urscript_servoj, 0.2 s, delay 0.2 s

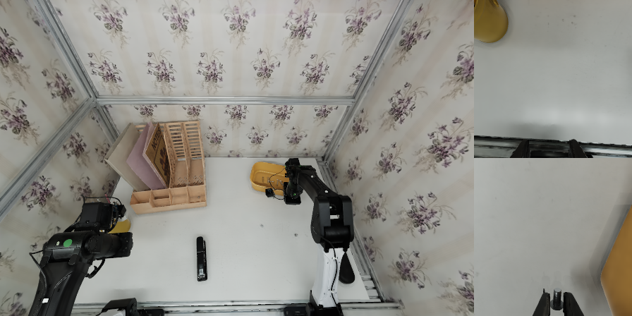R joints 1 125 98 -59 1 -84, 433 -288 51, 9 -1 -100, 99 -6 9, 9. L joints 4 56 64 -79 0 0, 181 314 211, 33 3 -94, 7 -100 -1, 28. Camera -63 -26 883, 68 -3 -73, -2 -100 2
servoj([0.0152, 2.1850, 1.7058, -1.0225, 0.0248, -1.4688]) # right
rq_move(228) # right
servoj([0.0623, 0.9688, 1.1088, -1.3766, 0.0085, 0.0038]) # left
rq_move(174) # left

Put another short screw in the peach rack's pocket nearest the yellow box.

servoj([0.0368, 2.1500, 1.6890, -1.0213, 0.0043, -1.4067]) # right
rq_move(240) # right
rq_move(175) # left
